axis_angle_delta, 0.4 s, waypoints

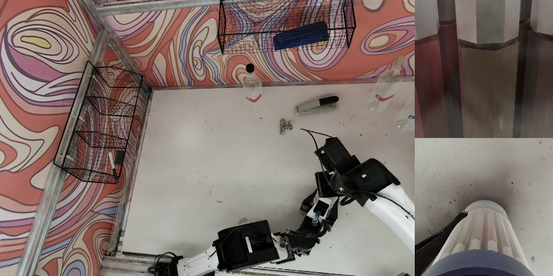R 271 -143 206, 29 6 -96, 17 -99 -1, 63. L 272 -144 82, 89 -46 -1, -46 -89 -1, 60. Camera -7 2 1064, 43 23 -88, 10 -97 -21

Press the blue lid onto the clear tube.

right position: -1.5 -0.8 -2.7; rotation: -0.49 0.87 0.00 8.1; gripper: 4.8
left position: -0.2 0.7 -2.9; rotation: 0.96 0.28 0.08 5.8; gripper: 4.5
